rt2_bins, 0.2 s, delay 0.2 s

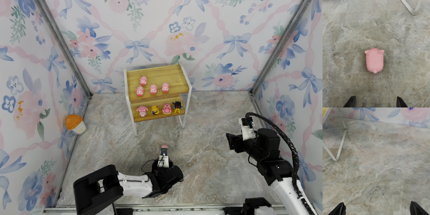R 297 -267 214, 83 17 -53, 20 -98 0, 71. L 245 61 52, 84 -8 -54, -11 -99 -2, 46. Camera -79 63 907, 61 1 -79, -1 -100 -2

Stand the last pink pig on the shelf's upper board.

0 128 128 128 128 128 128 60 128 128 129 128 127 128 128
